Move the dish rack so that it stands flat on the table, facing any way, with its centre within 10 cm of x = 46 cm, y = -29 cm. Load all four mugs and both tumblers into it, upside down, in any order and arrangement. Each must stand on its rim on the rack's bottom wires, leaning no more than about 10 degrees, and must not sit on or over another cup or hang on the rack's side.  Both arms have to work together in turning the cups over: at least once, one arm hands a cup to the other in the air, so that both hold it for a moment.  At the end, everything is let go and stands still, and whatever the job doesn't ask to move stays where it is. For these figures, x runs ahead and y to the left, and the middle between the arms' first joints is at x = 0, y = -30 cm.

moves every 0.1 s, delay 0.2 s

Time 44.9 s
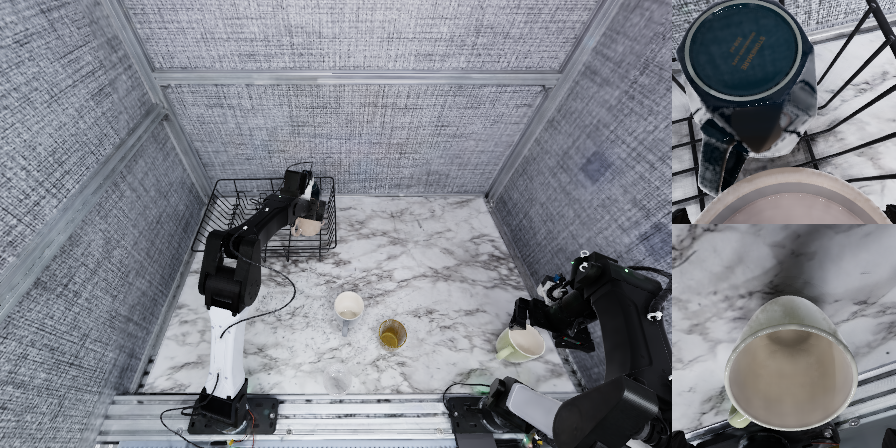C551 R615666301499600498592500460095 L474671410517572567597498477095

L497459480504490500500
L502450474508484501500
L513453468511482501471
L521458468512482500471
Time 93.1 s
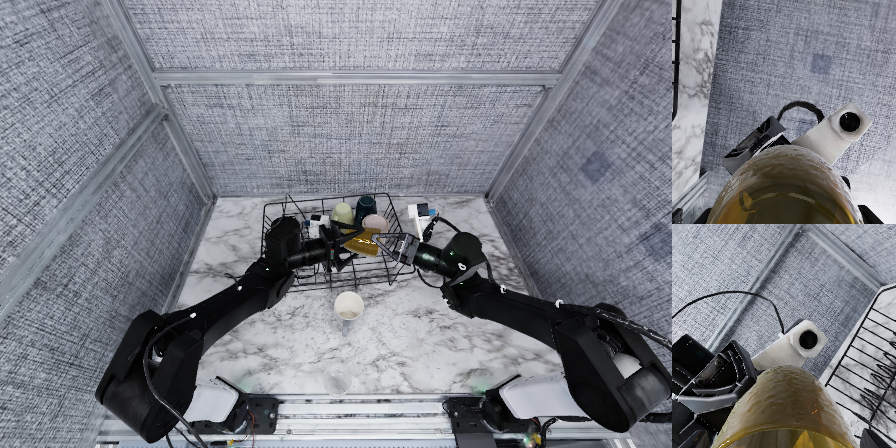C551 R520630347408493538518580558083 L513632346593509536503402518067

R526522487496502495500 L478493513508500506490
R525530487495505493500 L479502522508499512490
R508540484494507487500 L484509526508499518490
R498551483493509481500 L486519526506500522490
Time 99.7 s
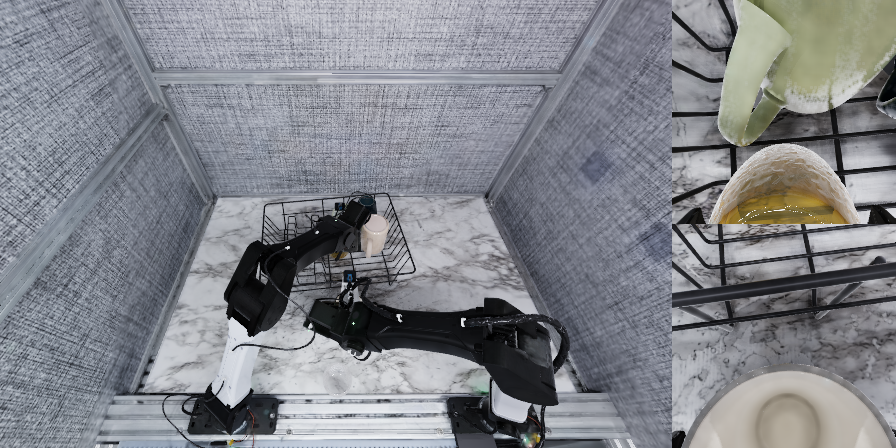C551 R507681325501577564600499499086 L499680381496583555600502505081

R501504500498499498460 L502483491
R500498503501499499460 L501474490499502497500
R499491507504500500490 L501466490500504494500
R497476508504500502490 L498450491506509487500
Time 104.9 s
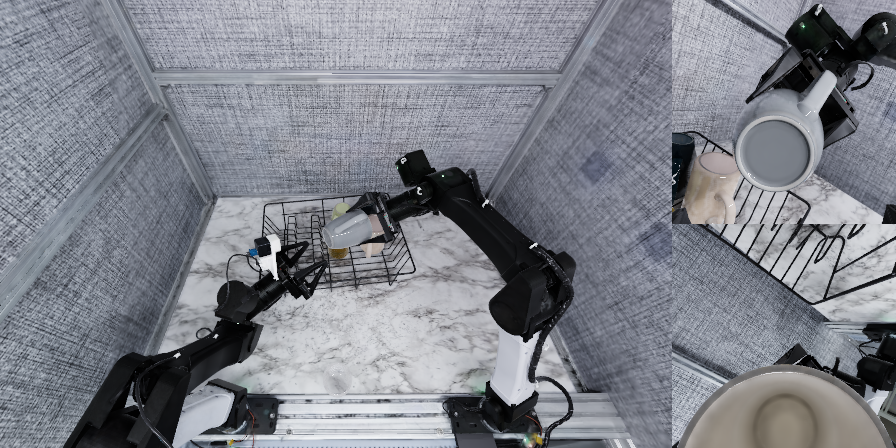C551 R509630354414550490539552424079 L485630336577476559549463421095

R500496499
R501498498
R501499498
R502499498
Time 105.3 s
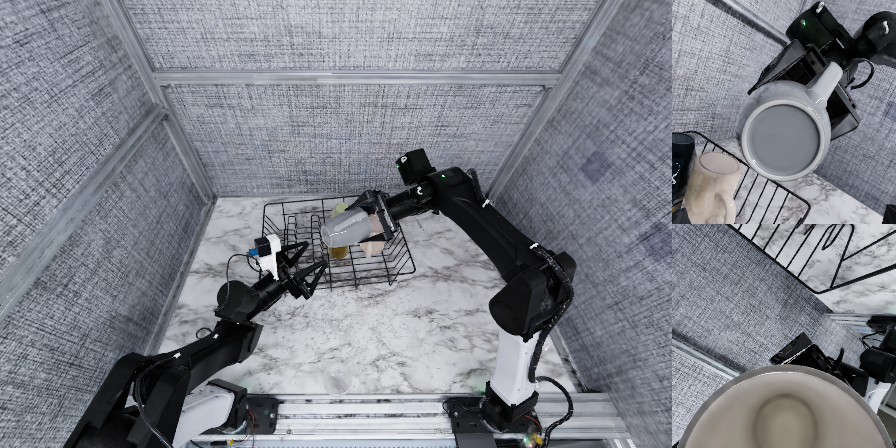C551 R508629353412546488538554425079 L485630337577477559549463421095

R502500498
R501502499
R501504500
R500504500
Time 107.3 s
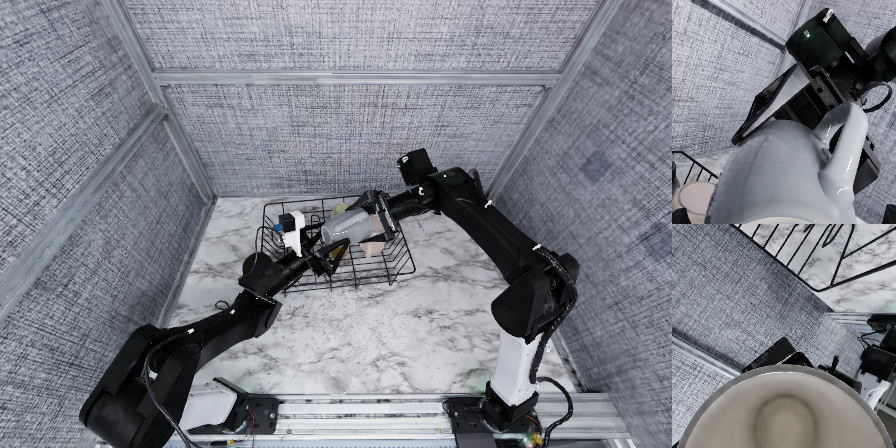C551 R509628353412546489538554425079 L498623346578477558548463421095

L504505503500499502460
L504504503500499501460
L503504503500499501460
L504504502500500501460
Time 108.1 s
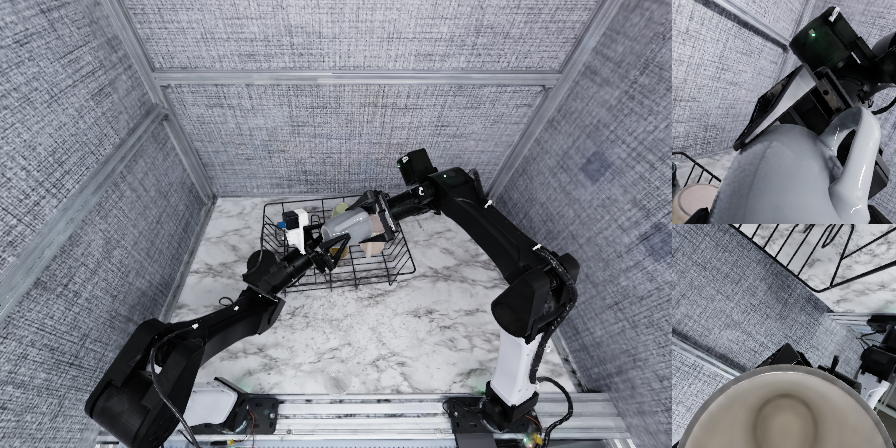C551 R509628353412546489538554425079 L499623348577478559549462421074

R499501498500499499517 L501487498506500499490
R500501496499499499517 L499472495511500496490
R500501497499499499515 L499472495511500496490
R509505496496499498500 L488468492511498496490
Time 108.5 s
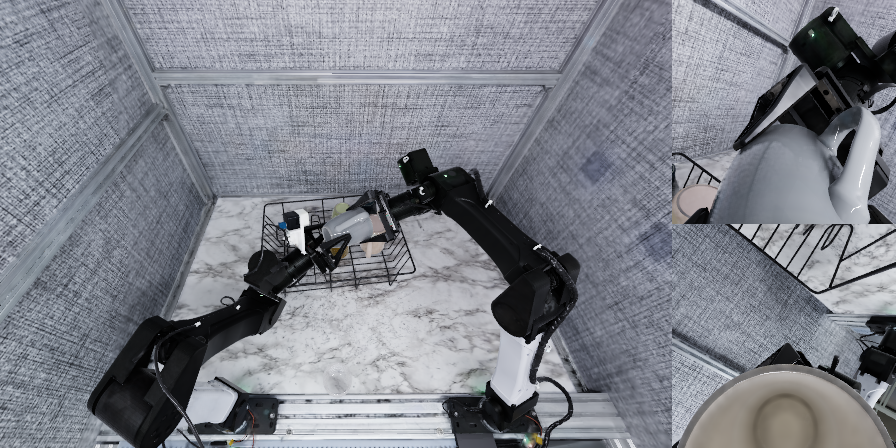C551 R509628353412547489538555425087 L500624348578478559549463421074

R516504496495498498500 L479468490510497497490
R521498501499499499500 L481473498506494500490
R523495507502500500500 L486477505503492502490
R516502509506503501500 L493488513496490506490
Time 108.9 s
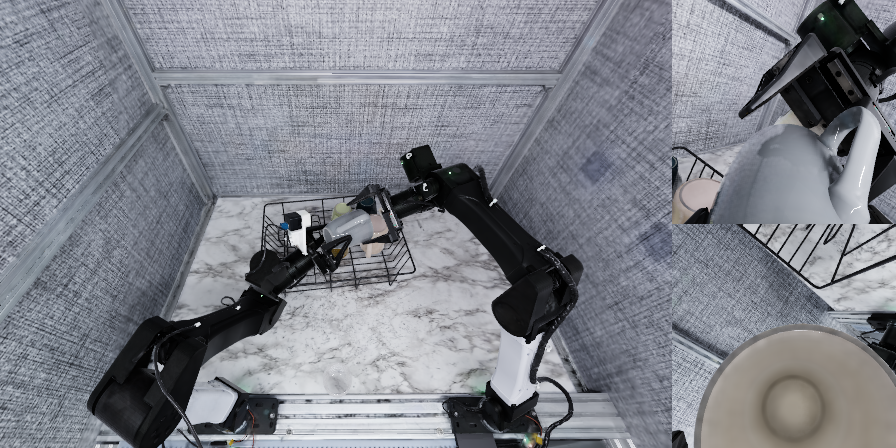C551 R511625353412546489538555426095 L499625348577480560551463422074

R508508508509504503500 L497493520492488508490
R505509502512505505500 L498489520491487509490
R506501500516507508500 L500486517491487509490
R508495499520507510500 L499484514490488509490
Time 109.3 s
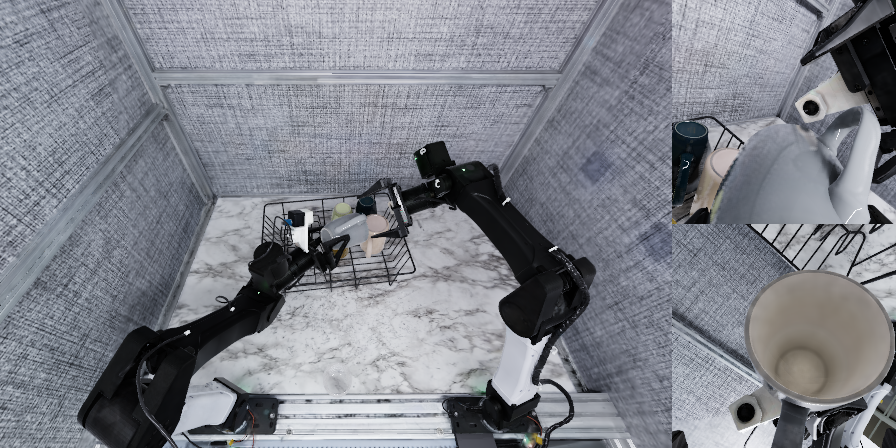C551 R516624355411544495534560428095 L499631352574498568561459432074

R510493500521508511500 L498484513490488509490
R511493500522507512500 L496483511489487509490
R512494498522507512500 L496484510489487509490
R514494495523507512500 L496486509488487509490
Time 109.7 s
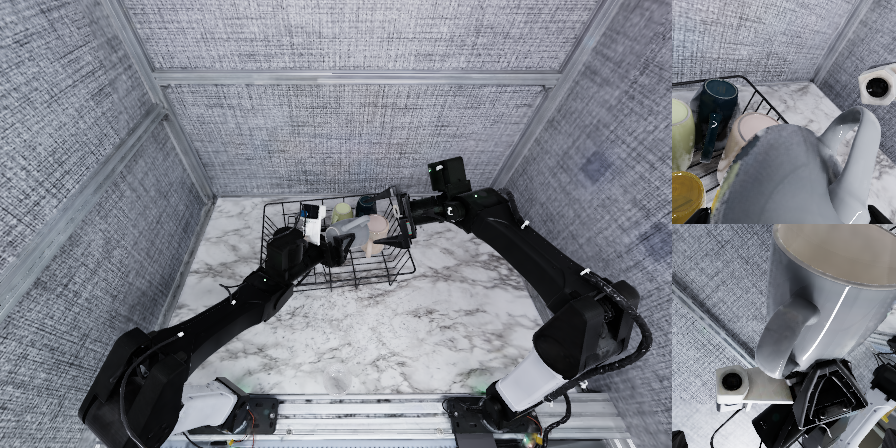C551 R518623352407536506524574437095 L501637356565522573574458447074

R516493492524506512500 L495489508486487509490
R518492490525507512500 L494491507485487509490
R520492488526507512500 L493490505485486509490
R521502484522508510500 L493489505485485509490
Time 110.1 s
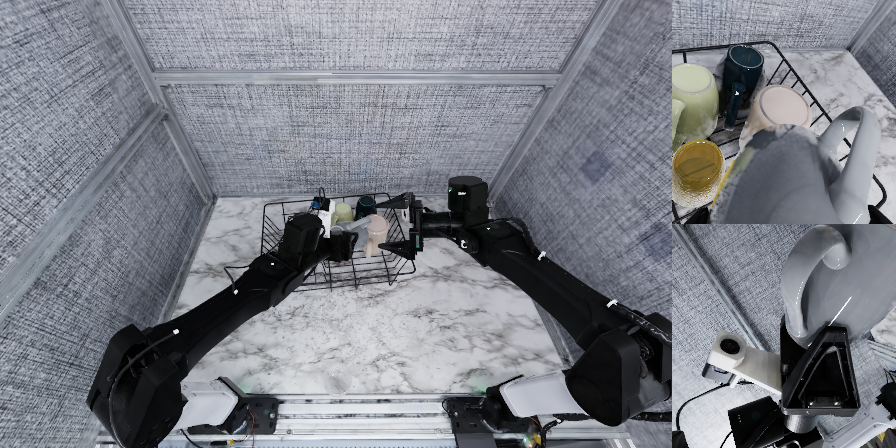C551 R523622348404523517512586451095 L502639357553545572584463460074

R522510481519509509500 L494490504485484509490
R520514483514509507500 L493494503484484509490
R518515486511509506500 L492499502483484509490
R513509496508508504500 L491505501482484510490
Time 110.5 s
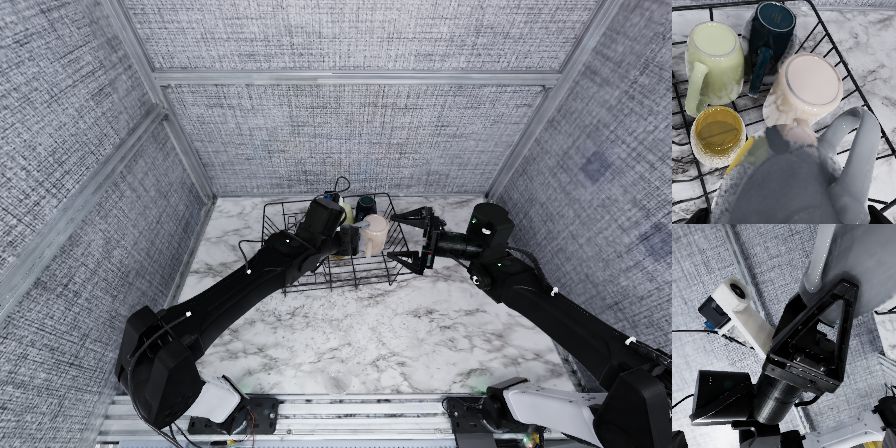C551 R529623340404510525501594467095 L504641358538565566593471475074

R508506502506507502500 L491509500482484511490
R505505506504506501500 L493514499482484512490
R504508506502506500500 L493518499482484513490
R504510506500506500500 L495520502485486511490
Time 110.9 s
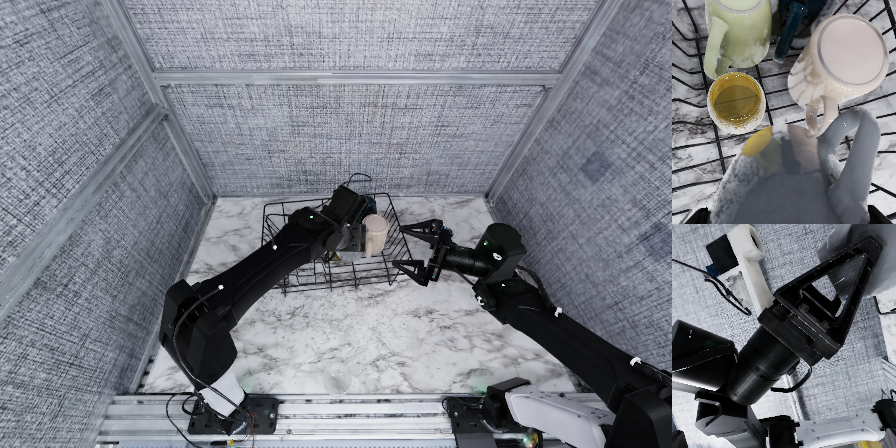C551 R532624336404504528496597475095 L505647358521582554598482490074

R504512506499506499500 L496519503488488509490
R504510505499505499500 L495515504491490506490
R503506504500503499500 L494503503496491503490
R502503502 L493499502499493502490
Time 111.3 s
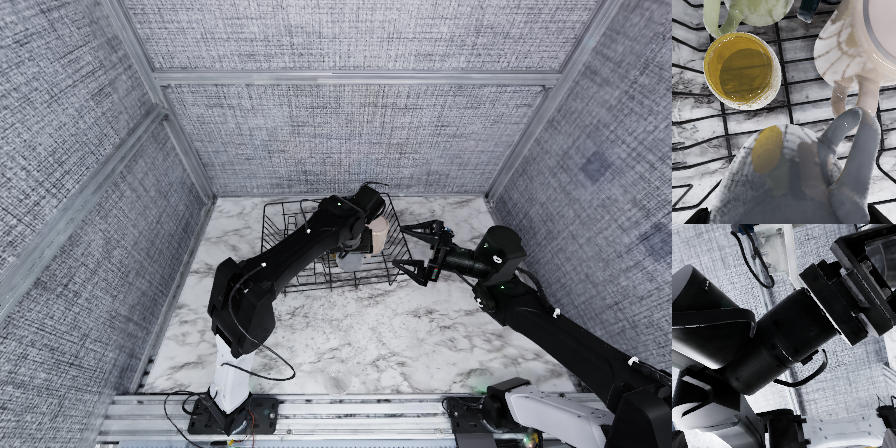C551 R532625337405503530495597475095 L507658359505592539600494500074

L492497501500494501490
L493498502500494501490
L493501502500494501490
L493501502500495501490
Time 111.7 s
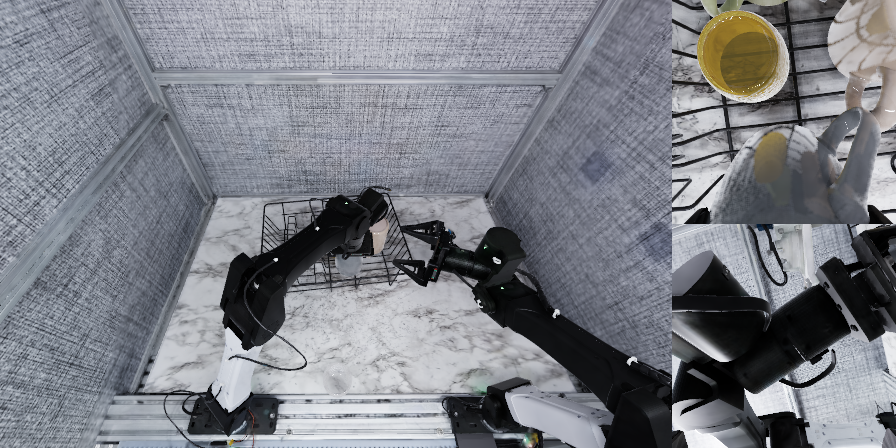C551 R533626338406504533495597475095 L507662359501594534600498502074

L493500502501495501490
L493501501501495501490
L493503501500495501490
L493503501500495501490
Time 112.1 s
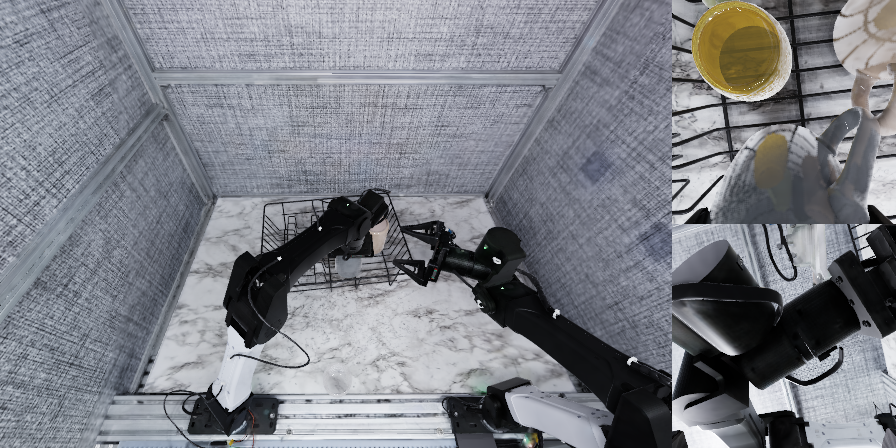C551 R533626338406504533496597476095 L507664359500595532600499503074

L494501502501495501490
L494498502501495500490
L493497502502495500490
L493497502502495500490
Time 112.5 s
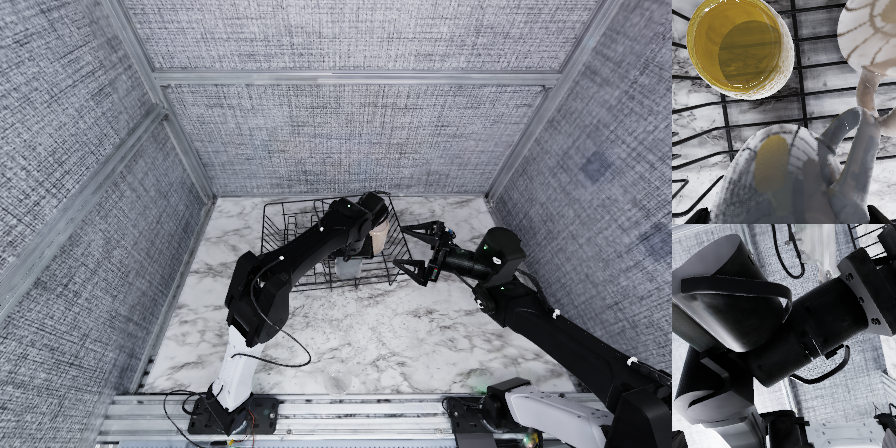C551 R533626338406504533496597476095 L507666359499595531600500503074

L493496502502495500490
L494494502502496500490
L495493503502497500490
L496493502
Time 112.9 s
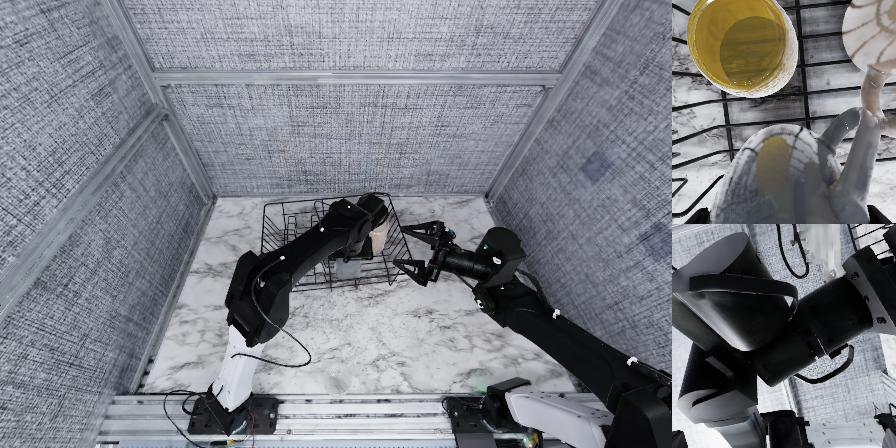C551 R533626338406504533496597476095 L506667359498595531600500505074

L497494502
L498494501
L499494500
L499494500
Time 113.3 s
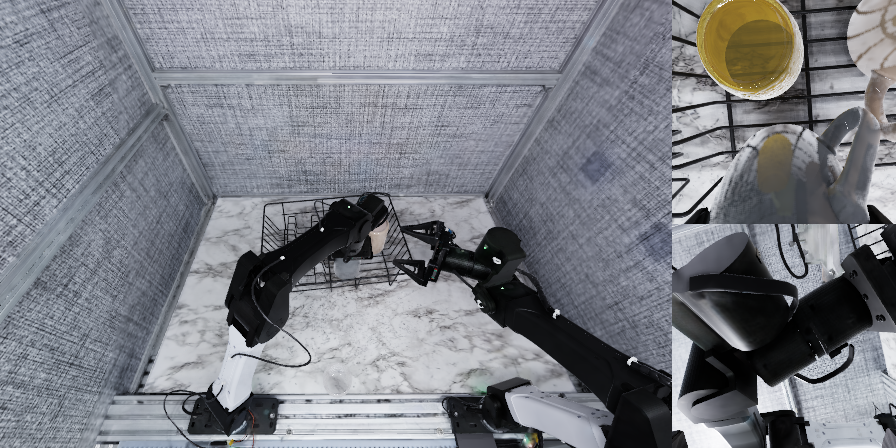C551 R533626338406504533496597476095 L506666359497595532600501507074

L500494500
L500495500
L500495500
L500495500
L500495500
L500495501
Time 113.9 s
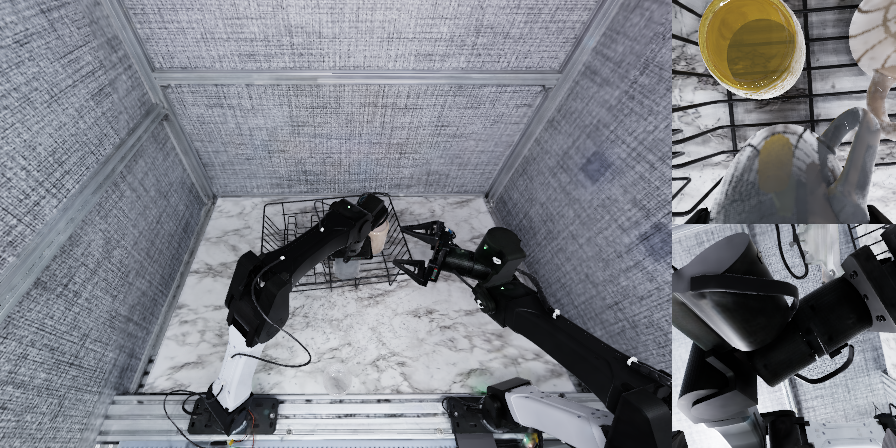C551 R533626338406504533496597476095 L506666359497595532600501507074

L500497501
hold
hold
hold
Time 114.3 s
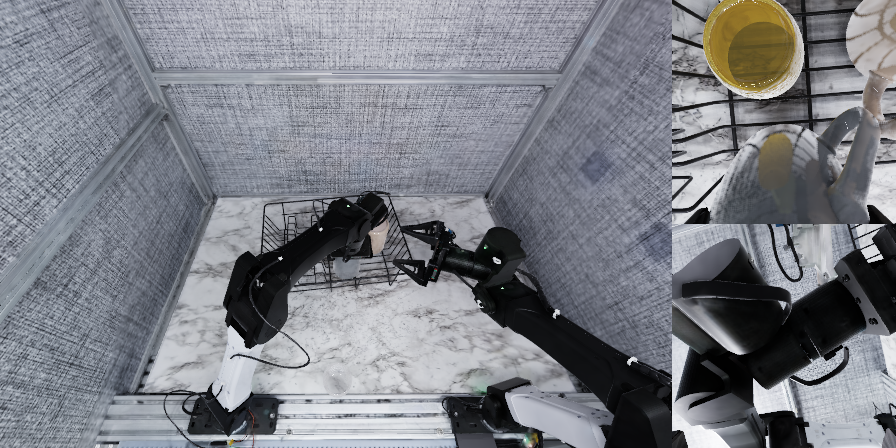C551 R533626338406504533496597476095 L506665359497595532600500507074

L498513505
L496526510499500500490
L496533510
L496536508
L499534503497501501490
L502532501497502501490
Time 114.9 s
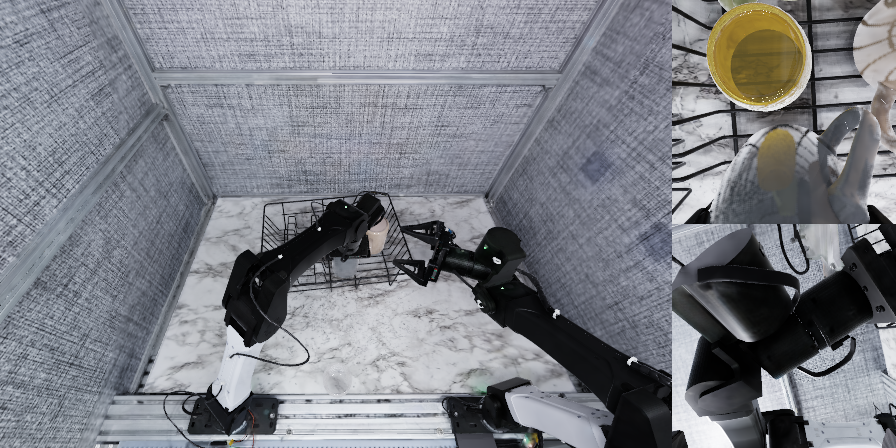C551 R533626338406504533496597476095 L504668361497594533600500508074

L502530499496502501490
L500532497495501502490
L503524498497501501490
L507516500499502500490
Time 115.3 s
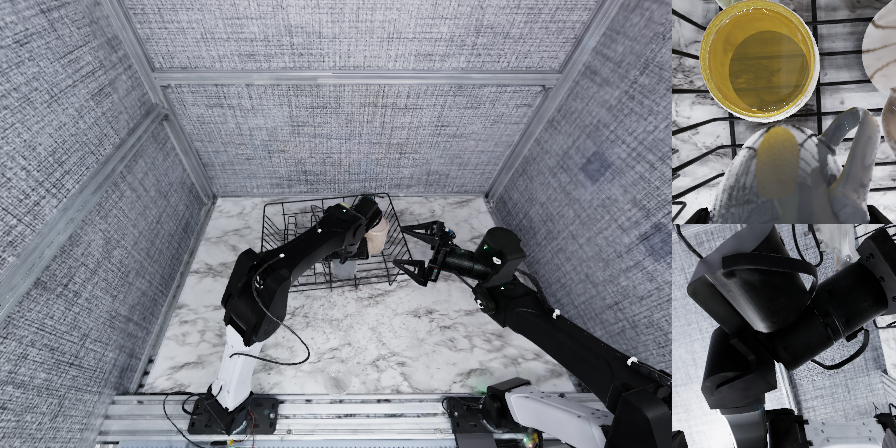C551 R533626338406504533496597476095 L504671362498594534600500508074

L507515500499502500517
L506515499498502501517
L504516499497501501515
L502516498497501501500
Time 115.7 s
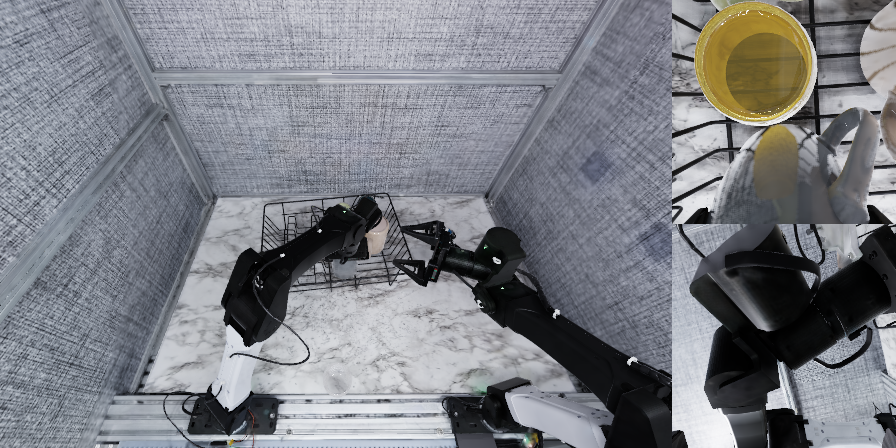C551 R533626338406504533496597476095 L504672362499594535600499508082

L502517497497501502500
L502518496496501502500
L501518496496501502500
L500518496496501502500
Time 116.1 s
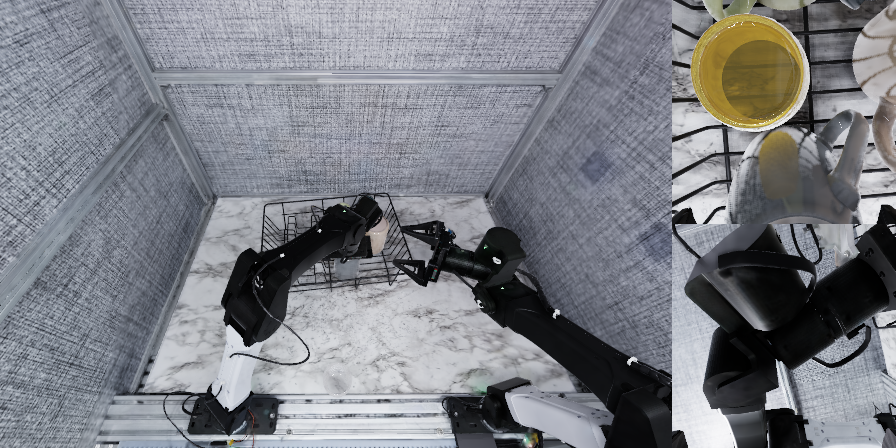C551 R533626338406504533496597476095 L505671363500593536600497508090

L499518494495501503500
L497516492495501503500
L495503488494501503500
L494490484493501504500
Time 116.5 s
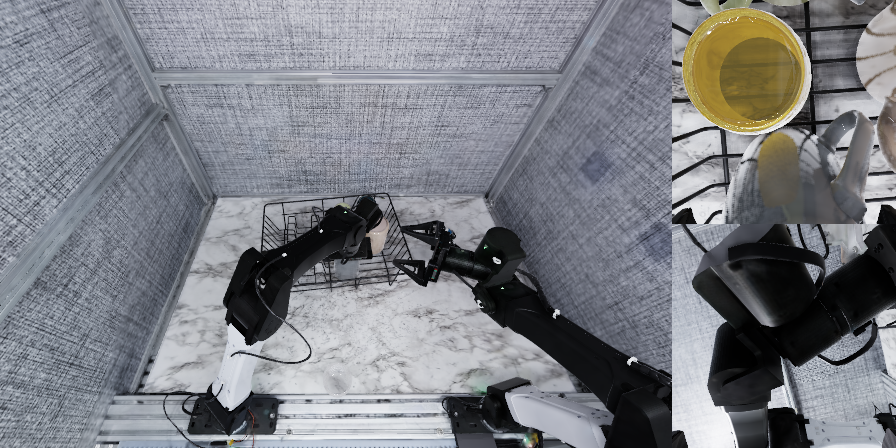C551 R533626338406504533496597476095 L505673363499594535600499508090

L497477486495501502500
L502466490498501500500
L502473477497505499500
L499480461494508500500
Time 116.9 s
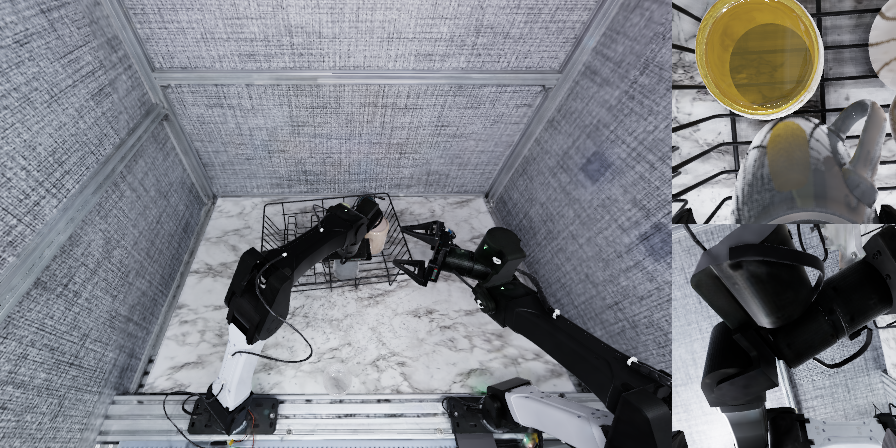C551 R533626338406504533496597476095 L504671361496595532600501508090

L497484448493511500500
L496479444495512498500
L497477448497512497500
L497480450497512497500
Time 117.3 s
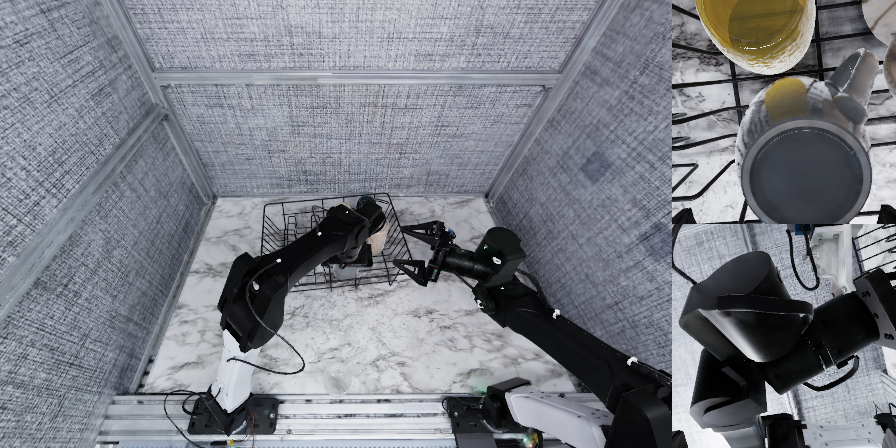C551 R533626338406504533496597476095 L504668352497596528600503501090

L498486451497512498500
L497491449497513499500
L496494449497513499500
L497494450498513498500
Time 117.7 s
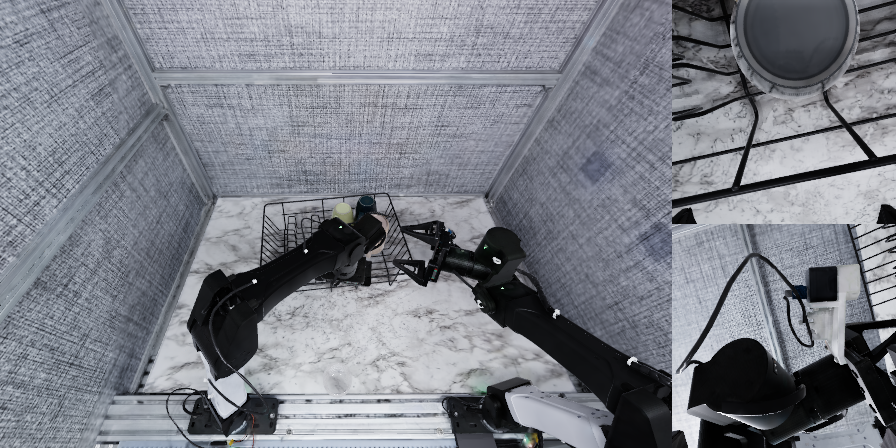C551 R533626338406504533496597476095 L502664337500597525599502489090

L497494453499512497500
L498496453499513497500
L498499453499513498500
L498501454499513498500
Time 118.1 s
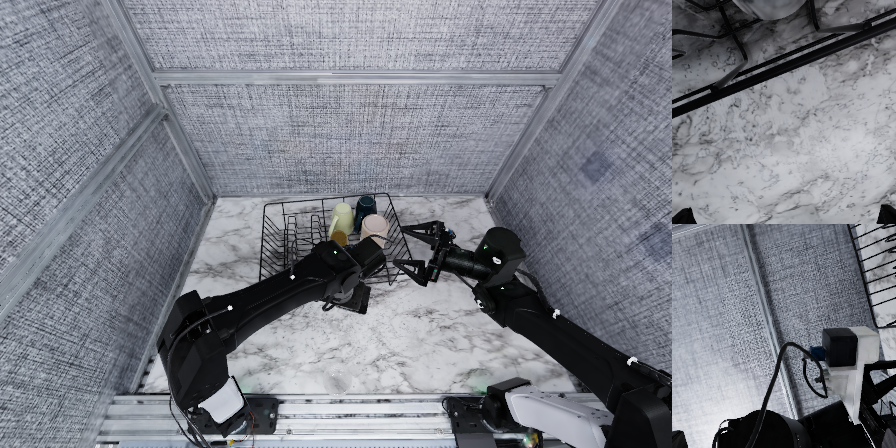C551 R533626338406504533496597476095 L501664324502597523597503477090

L499503454498513498500
L499504454498513498500
L499504454498513498500
L498505454497513498500
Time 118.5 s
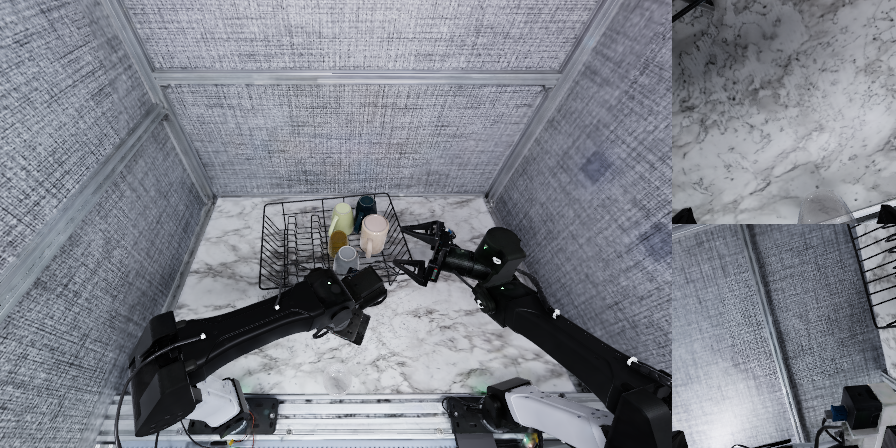C551 R533626337406504533496597476095 L500665307506597522592503461090

L497505457496511499500
L497505463496509499500
L497504469496507499500
L496503476496504499500
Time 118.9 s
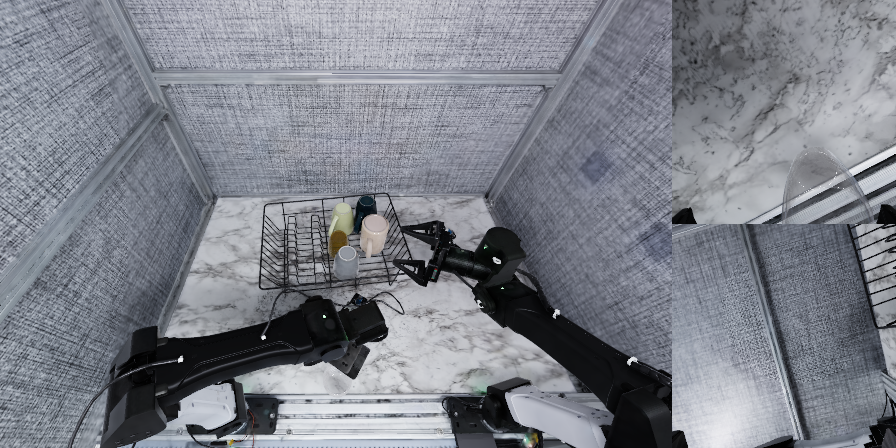C551 R533626337406504533496597476095 L499668294509598519585503447090

L496501480496503499500
L496500482497502499500
L495500483497502499500
L495501484497501499500
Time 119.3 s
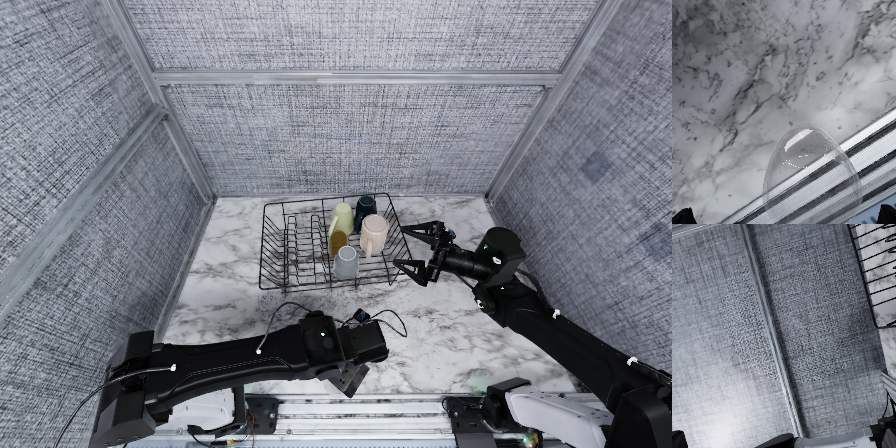C551 R533626337406504533496597476095 L499669287510598516580502440090

L494500486497501499500
L495500486497501500500
L495500486497501500500
L495500487497501500500
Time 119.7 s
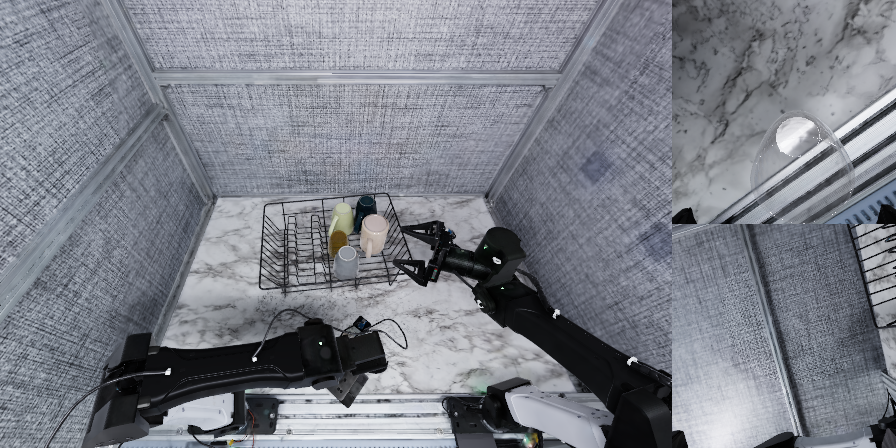C551 R533626337406504533496597476095 L498670284510598515578502438090

L494500490497500500500
L494500493497499500500
L495499495497498500500
L495499495498498500500
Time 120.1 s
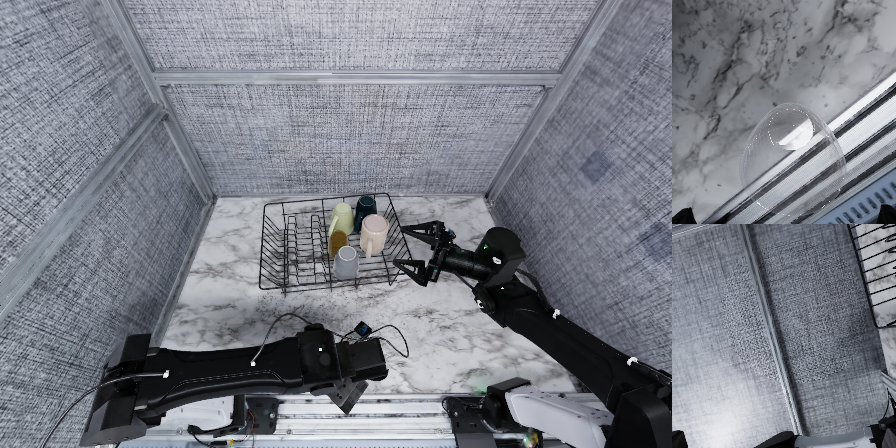C551 R533626337406504533496597476095 L498670282511598514577501436090

L495499495
L495499495
L495499495
L495500496
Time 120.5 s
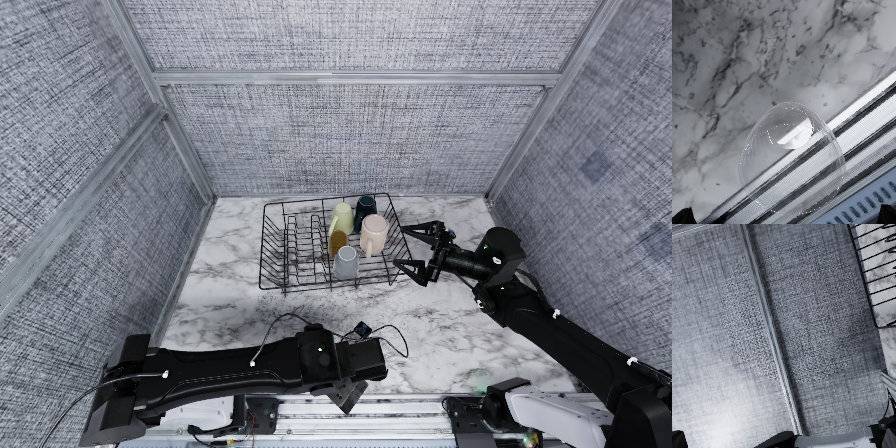C551 R533626337406504533496597476095 L498670281511598514577500436090

L496500498
L498501499
hold
hold
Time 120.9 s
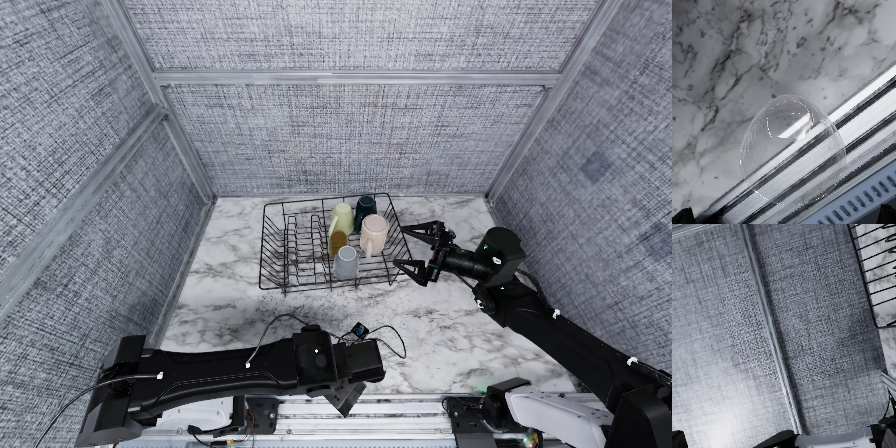C551 R533626337406504533496597476095 L497670280511599513578500437090

hold
R495497493503497502500 L509505502500501497500
R491494486506494503500 L517509505501501495500
R488495480507492504493 L519519507501500494500
R486495476508491504493 L518526510501500495500
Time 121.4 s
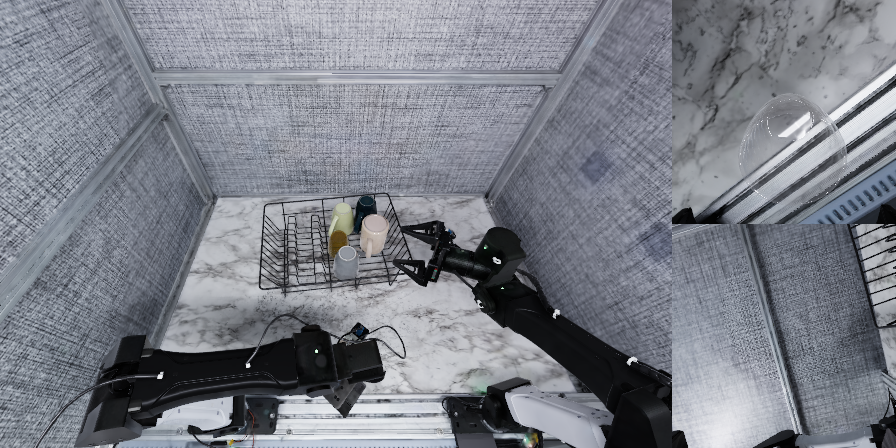C551 R533626337405503532495597476095 L497670280511599512578499437090

R490495481507493503500 L513531510
R494493488506496502500 L511530509501500498500
R497493494504498502500 L509524509501500499500
R497496496503499501500 L507519508
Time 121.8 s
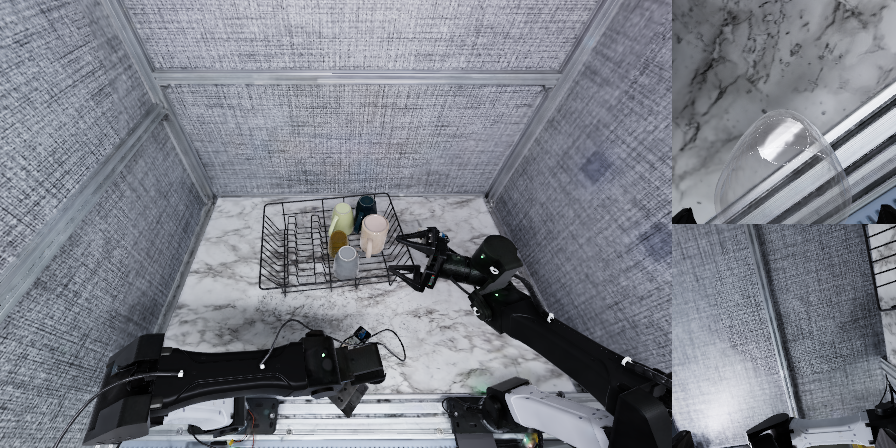C551 R530626332403500526495598480088 L499678281512598512578498437090

R497497496 L504512505501501500500
R497498496 L501508502500502501500
R498498497 L502505502500502501460
L502504502500502501460
